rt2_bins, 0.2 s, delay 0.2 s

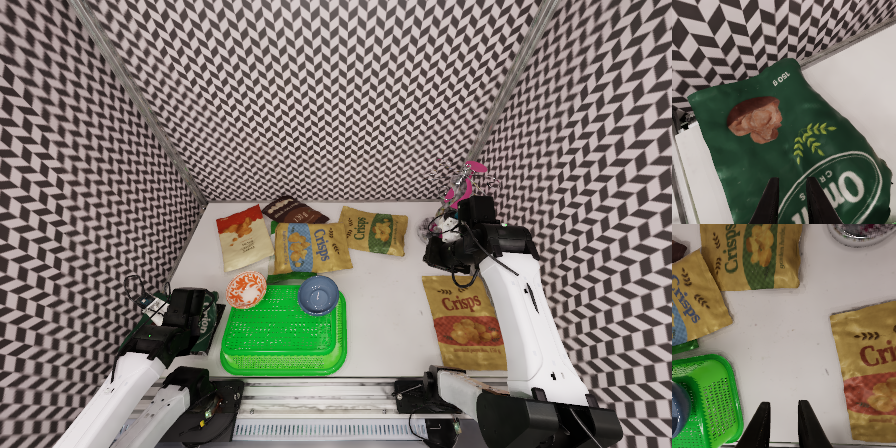R 278 -300 251, 41 15 -90, -18 -95 -24, 18. L 172 403 118, 40 64 -65, 86 -51 2, 19. Camera -45 -55 793, 64 1 -77, 0 -100 -1

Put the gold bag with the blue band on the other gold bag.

0 144 162 113 126 133 144 203 128 128 136 128 126 124 195
